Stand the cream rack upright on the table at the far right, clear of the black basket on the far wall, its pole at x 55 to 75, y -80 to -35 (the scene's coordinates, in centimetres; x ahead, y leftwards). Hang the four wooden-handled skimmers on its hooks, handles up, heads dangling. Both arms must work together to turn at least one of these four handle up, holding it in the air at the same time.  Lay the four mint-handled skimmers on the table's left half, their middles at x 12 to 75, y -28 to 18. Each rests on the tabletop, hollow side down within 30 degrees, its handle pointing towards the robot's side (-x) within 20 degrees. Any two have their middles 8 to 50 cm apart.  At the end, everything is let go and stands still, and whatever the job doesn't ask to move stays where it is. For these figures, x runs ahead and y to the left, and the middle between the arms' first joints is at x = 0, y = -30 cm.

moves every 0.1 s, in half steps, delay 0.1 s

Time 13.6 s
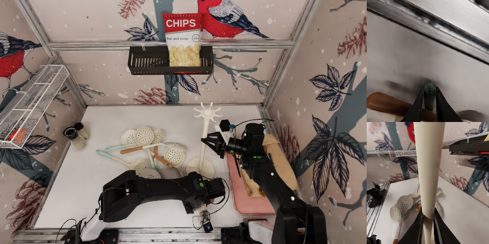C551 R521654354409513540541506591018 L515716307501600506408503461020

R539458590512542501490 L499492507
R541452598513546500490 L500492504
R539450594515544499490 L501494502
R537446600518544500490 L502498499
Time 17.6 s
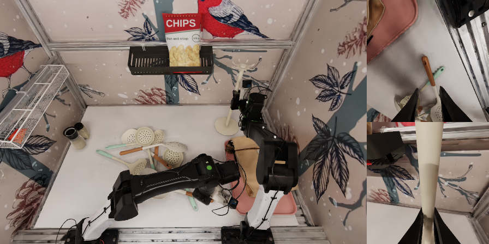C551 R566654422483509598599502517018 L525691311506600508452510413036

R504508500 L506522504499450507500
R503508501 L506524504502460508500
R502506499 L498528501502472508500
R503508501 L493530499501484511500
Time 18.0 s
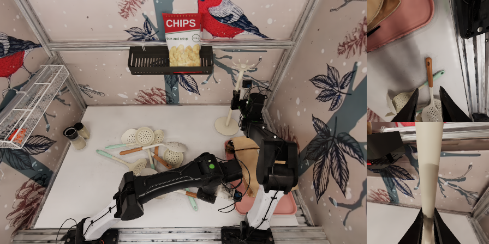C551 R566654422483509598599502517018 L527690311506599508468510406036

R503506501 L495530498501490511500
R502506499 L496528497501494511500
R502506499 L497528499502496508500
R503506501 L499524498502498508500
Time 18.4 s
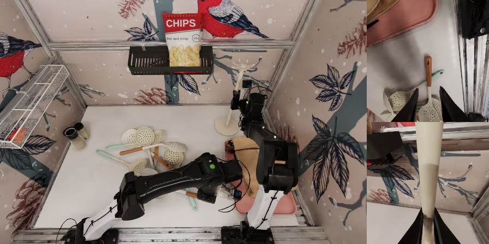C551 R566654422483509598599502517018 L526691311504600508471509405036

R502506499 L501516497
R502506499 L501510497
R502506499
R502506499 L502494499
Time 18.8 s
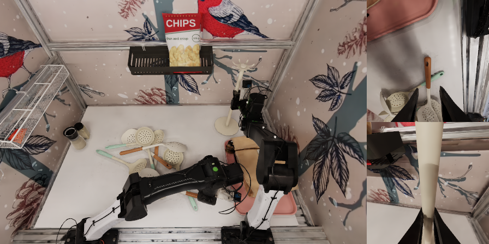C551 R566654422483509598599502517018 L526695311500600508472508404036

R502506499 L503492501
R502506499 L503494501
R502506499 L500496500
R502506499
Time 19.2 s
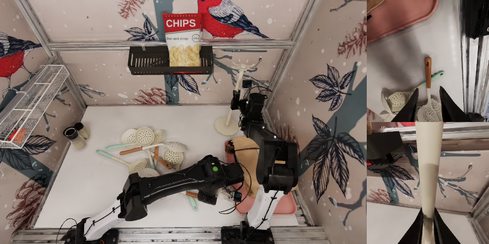C551 R566654422483509598599502517018 L526694311501600509472509404036

R502506499
R502506499
R502506499
R502506499
R502506499
R502506499
R502506499 L503496501
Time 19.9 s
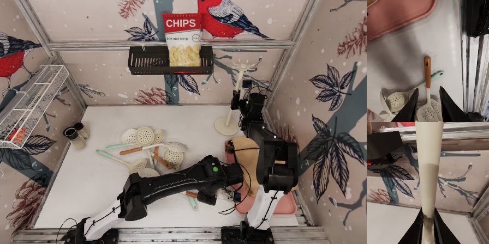C551 R566654422483509598599502516018 L526695311500600508472508404036

R502504499 L503494501
R502504499 L503494501
L503494501
L503494501
R502502499499502498532 L507522505485498492500
R502502499499500498532 L512550512470496488500
R503496474500500500529 L517574512457494485500
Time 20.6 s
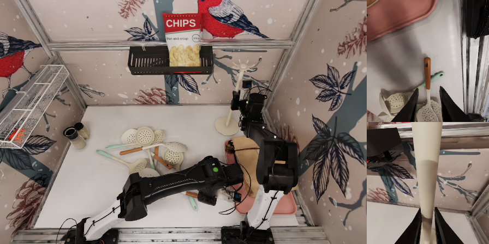C551 R568660422487517598599501513048 L526698310500600504472504404036

R492456451515492504505 L525578519453494481500
R485434454522490505500 L526562512463496482500
R485398450530490503500 L524572490472502489500
R480372454538488504500 L521580479480504496500
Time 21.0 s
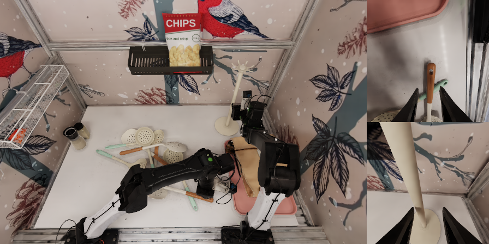C551 R571669415490526596600502510053 L527705316509599489478491403036

R477374451537486502500 L518582473486506498500
R476380465537486502500 L516568479488504499500
R475390472535486503507 L512550483491504500500
R472398474533484504507 L510534489493502499500
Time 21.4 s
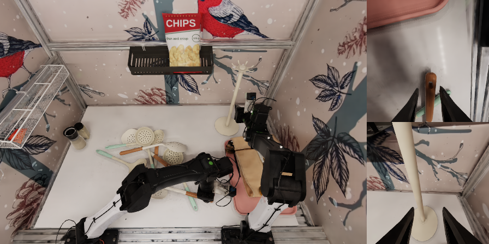C551 R573666408492524597600502508056 L529712314510598485476488404036

R469400473533484504500 L506530488492502502500
R469394477535484503500 L500530487493502503500
R468392480535484503500 L500528487493502503500
R469392482535484503500 L500528487493502503500
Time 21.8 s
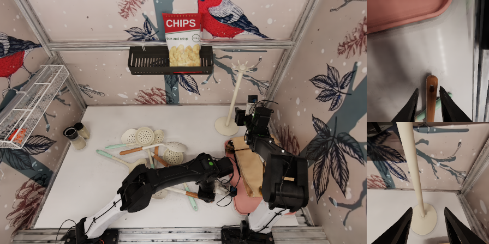C551 R573666404492525596600502508059 L530713314511598485476488404036

R471396481535484503500 L498528487493502503500
R471398481535484503500 L496522491493502503500
R469400486535482503500 L497510495
R468398493535482503500
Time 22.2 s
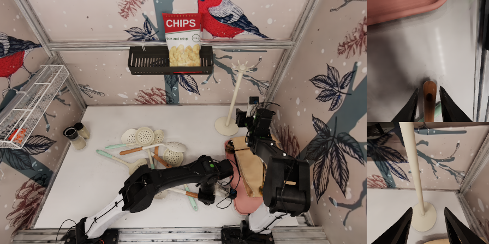C551 R574666402492525596600502508059 L529717312509598482476484404036

R467396496535484503500 L501496502
R466396499535484503500 L499494503
R466396499535484503500 L499496503
R466396499535484503500 L499496503
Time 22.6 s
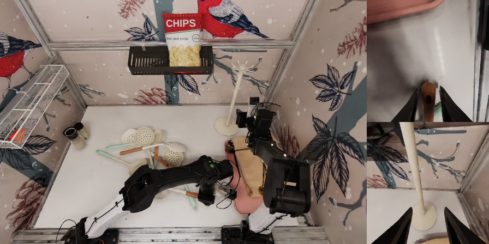C551 R574665402491524597600502509059 L529717312509598481475484404036

R470402499534486501500 L499496503
R480422501528490502500 L499496503
R487448504521494501500 L499496503
R492470506512496501500 L499496503
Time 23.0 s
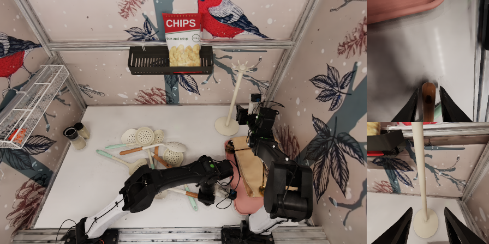C551 R571655401486513598599502514059 L529717312509598481475484404036

R496480506507498501500 L501496502
R498488505 L501496502
R500494504 L501496502
L501496502
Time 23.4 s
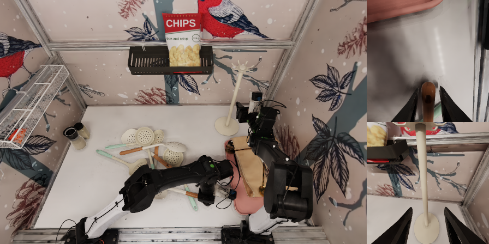C551 R571652401485509598599502515059 L529717312509598481475484405036

R499506503 L503496501
R499508503 L503496501
R501508502
R503508501
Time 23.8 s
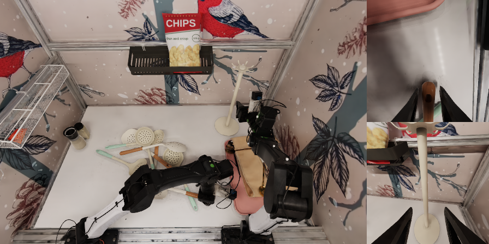C551 R570651401485509598599502515059 L529716312510598481475484404036

R503510501
R503508501
R503508501
R503508501
R501508502
R501508502
R501508502
R500506500 L500502500501500502464
R500504500 L500502500501500502464
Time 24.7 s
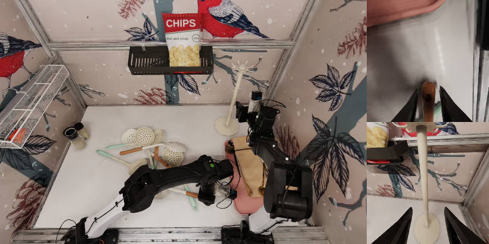C551 R570652402485509598599502515059 L529716312510598481475484404021

L498502501502500499480
L498504501501500502480
L496506500501500502480
L496504500
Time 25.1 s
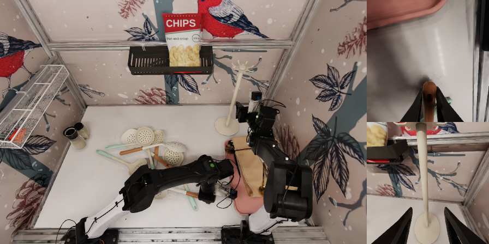C551 R570652402485510598599502515059 L530716312510598481475484404021

L496504502
L496504500
L496504500
L496502502
hold
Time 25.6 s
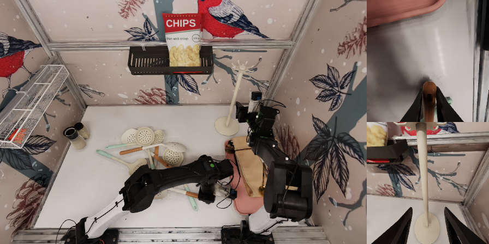C551 R570652402485510598599502515059 L530716312510598481475484404021

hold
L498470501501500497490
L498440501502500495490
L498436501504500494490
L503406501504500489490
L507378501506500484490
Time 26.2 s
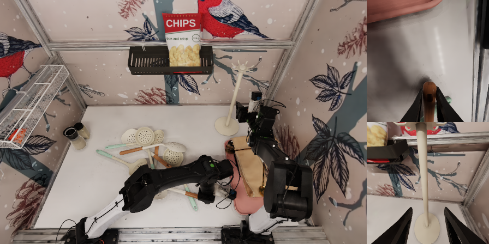C551 R570652402485510598599502515059 L528715312508598481475483405021

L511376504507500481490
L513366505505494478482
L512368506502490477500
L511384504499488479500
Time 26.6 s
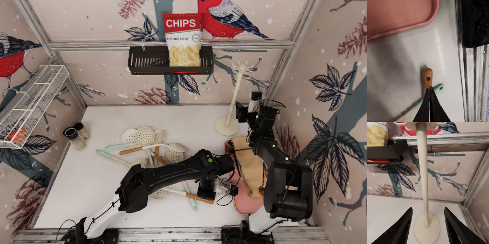C551 R570652402485510598599502515059 L529702312513598483475487404000

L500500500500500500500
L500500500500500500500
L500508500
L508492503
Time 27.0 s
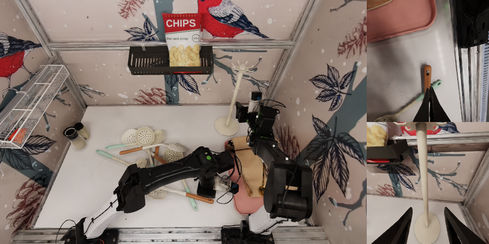C551 R570652402485510598599502515059 L528700312513598484476487404000

L510492502
L510492502
L510492502500500496537
L510492502500500496537
L510492502500500496524
L507494501
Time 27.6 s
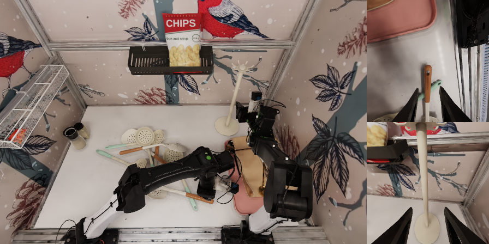C551 R570652402485510598599502515059 L529699312514598484476488404036

L504498500
hold
hold
hold
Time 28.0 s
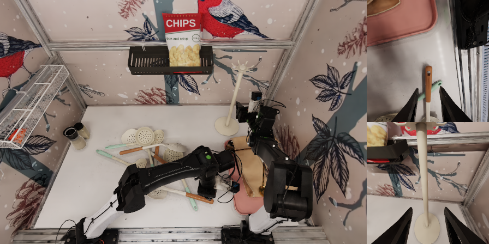C551 R570652402485510598599502515059 L529698313515598485476489404036

hold
hold
hold
hold
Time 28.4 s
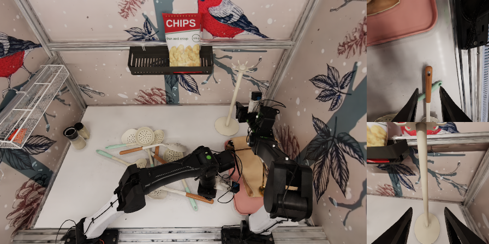C551 R570652402485510598599502515059 L529699313515598484476488404036

hold
L494530496494502501500
L491552495492502502500
L486570494490502503500
L490560498491502500500
